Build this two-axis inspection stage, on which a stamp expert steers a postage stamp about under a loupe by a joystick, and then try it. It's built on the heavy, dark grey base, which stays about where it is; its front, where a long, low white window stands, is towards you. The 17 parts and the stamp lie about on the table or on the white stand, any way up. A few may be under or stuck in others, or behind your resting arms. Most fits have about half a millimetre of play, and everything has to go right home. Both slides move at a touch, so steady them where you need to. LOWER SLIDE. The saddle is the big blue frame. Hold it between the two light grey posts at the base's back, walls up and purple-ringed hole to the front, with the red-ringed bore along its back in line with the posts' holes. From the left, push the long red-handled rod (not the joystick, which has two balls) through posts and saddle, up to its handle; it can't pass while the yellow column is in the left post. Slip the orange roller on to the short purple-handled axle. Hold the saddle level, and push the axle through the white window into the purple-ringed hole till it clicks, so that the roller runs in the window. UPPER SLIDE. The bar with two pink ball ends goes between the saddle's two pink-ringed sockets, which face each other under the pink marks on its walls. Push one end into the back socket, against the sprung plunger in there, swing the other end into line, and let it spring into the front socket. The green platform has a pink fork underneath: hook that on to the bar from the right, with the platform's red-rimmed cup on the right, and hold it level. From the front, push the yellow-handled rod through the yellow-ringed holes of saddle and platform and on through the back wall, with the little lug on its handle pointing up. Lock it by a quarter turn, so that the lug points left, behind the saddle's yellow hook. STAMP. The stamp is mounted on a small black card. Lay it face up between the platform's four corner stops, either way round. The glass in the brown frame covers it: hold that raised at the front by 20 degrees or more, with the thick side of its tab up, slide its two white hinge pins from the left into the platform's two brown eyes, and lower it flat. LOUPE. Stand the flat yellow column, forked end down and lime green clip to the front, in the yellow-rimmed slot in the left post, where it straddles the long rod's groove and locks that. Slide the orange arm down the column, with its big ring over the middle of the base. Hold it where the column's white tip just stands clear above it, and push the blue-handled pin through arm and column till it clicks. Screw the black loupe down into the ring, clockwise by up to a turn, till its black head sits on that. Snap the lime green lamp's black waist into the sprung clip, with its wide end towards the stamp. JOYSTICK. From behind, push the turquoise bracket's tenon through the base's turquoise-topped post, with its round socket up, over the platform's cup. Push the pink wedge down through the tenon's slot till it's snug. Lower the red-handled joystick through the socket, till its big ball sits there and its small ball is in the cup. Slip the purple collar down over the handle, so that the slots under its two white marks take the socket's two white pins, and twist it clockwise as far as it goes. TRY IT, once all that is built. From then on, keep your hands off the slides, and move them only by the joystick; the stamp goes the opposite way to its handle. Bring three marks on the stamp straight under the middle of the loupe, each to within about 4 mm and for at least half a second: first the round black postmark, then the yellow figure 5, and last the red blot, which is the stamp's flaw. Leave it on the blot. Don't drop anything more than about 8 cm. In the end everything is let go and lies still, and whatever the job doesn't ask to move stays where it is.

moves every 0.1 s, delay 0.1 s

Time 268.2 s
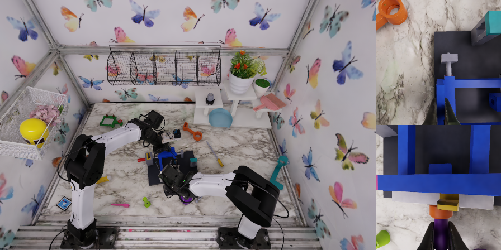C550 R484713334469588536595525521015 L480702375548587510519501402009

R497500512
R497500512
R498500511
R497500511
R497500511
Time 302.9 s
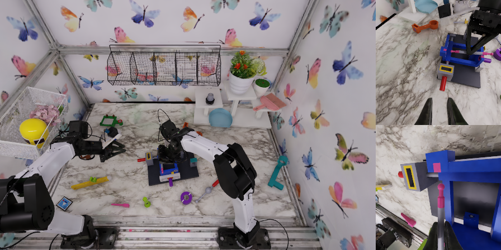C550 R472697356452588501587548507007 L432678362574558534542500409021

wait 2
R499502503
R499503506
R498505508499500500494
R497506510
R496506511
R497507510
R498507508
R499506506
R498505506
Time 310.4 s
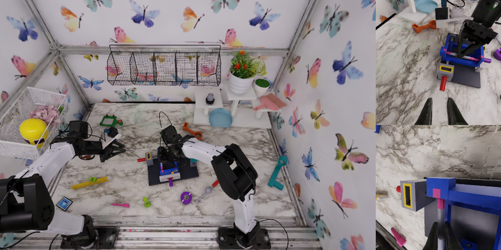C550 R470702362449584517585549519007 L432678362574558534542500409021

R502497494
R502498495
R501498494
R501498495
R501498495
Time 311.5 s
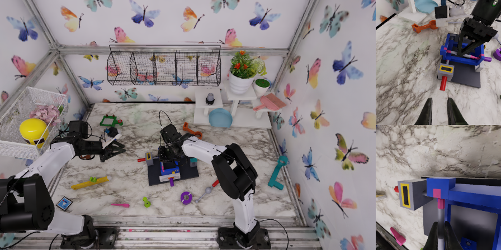C550 R472701362451586514587546517007 L432678362574558534542500409021

R496499505496498502494
R495499502498498503494
R494499500499498503494
R494499500499498503494
R495499498499498503494
R497500496498498502494
R498500494498498502494
R498500492498498502494
R498500492498498502494
R497499493498498503494
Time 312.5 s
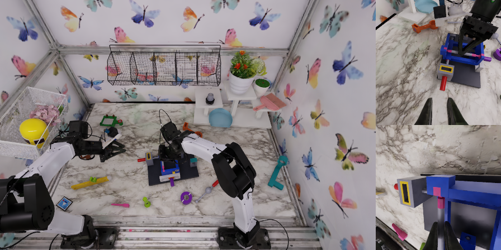C550 R472701361452587511587546516007 L432678362574558534542500409021

R497499493498498502494
R497499493498498502494
R497499493498498502494
R497499494498498502494
R497499494498498502494
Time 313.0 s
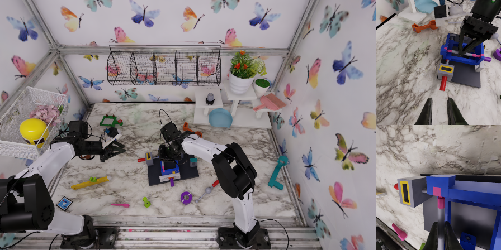C550 R472701361451587512587547516007 L432678362574558534542500409021

R497499494498498502494
R497499495
R497499498
R497499498
R497499501
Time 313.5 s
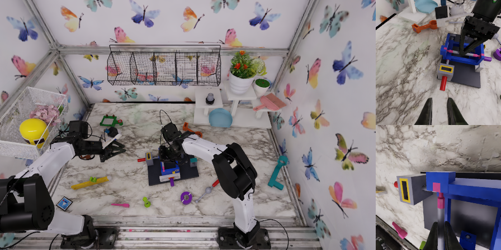C550 R472701360451587510587547516007 L432678362574558534542500409021

R497499504
R497499505
R496499507
R496499503
R496499500
R496499500
R497500498
R497500496
R498500496
R498500496
R497500496
R497499496
R498499497
R498500496
R498500496
R497500496
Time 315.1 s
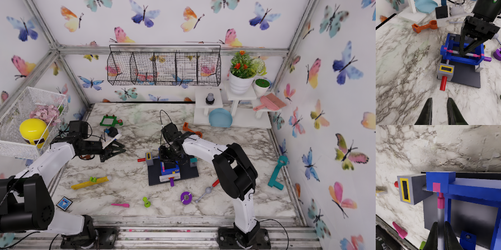C550 R472701360450586511586548516007 L432678362574558534542500409021

R499500499500500500494
R501500501
R501500501500500500515
R501500500500500500515
R501501501500500500512
R503505510504502498500
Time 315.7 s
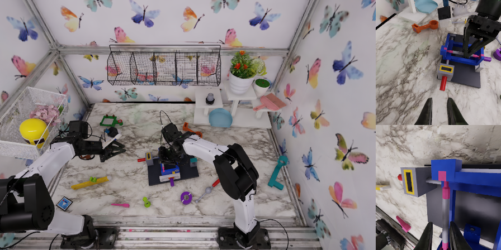C550 R472699357448585506585551516021 L432678362574558534542500409021

R505510515505503496500
R506513517506504495500
R506513517506504495500
R506512516505504495500
R505512513504503495500
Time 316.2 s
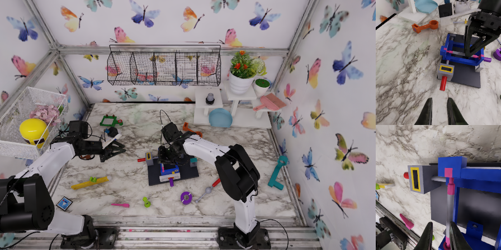C550 R471698357447584507584552517021 L432678362574558534542500409021

R504511509502502496500
R503509505501501497500
R501504503
R500499502
hold
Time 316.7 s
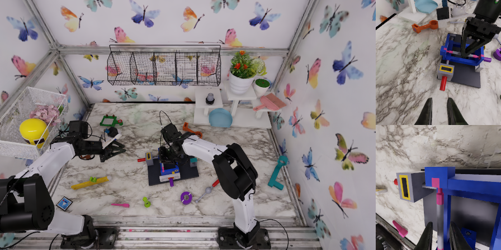C550 R472701359451586510587548516021 L432678362574558534542500409021

hold
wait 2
R507493497500497499500 L493506523502491504511
R515487494500496497500 L486513547504482508511
R525475502505494498506 L481522569505474508524
R531462510511494501506 L478527581505469508518
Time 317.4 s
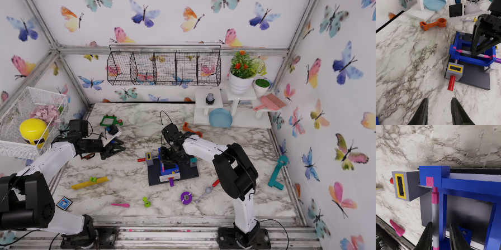C550 R474702359452587509587546518022 L429681368569560541549503413035

R546454520519494503513 L479526586507465504529
R556453526524494504510 L479520588510463502520
R566466523526493501510 L475513587514460498530
R567478521527493499505 L471509585517458495520
R568492512527493496500 L454507571517458493519
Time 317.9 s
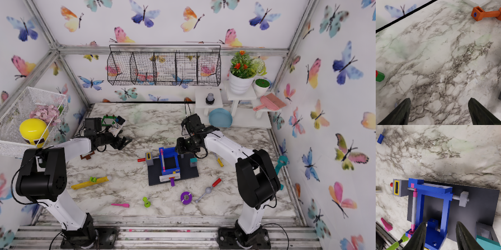C550 R496690369451583526586541529039 L423697395545563564579506439082

R567499507528493494500 L440505559516460493509
R566503501528493492500 L429498542514465494505
R565503499529493490500 L421495529512469496500
R563505493529493488500 L426493518509475498500
R562507488529493486500 L436496511507481500500
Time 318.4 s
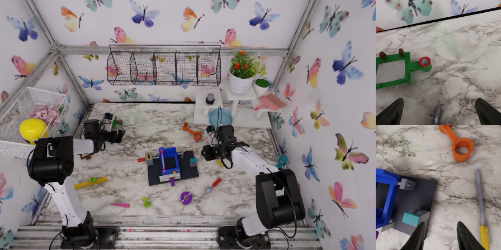C550 R527696368460579546589523539040 L402705410517555582597504477095

R557508483527495485500 L452499507505486501500
R553508481525497485500 L462502505504488501500
R528514487515498491500 L476505513503492501500
R508521493505500498500 L486506521504494501500
R494513501 L492503520504496501500
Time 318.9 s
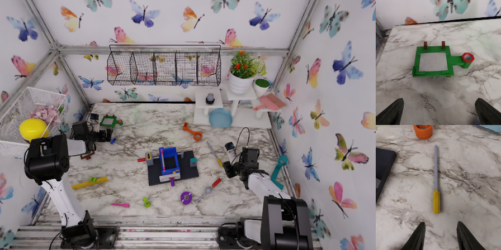C550 R550705358474574562592499540040 L386707412505553584600503492095

R494506502 L495499512504497501500
R494498501503499501500 L495496506503497501500
R495496501503499501500 L496494506504497502500
R494498499 L496494506504498502500
R495498498 L496494506504498502500
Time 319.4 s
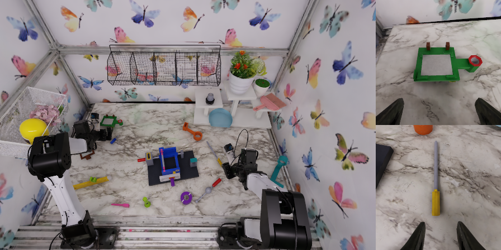C550 R550708359474574562592499540040 L385709414503553585600503494095

R496499498 L496495505503498501500
R497498499 L497497504
R498497500 L498500502
R499497501
L501502500
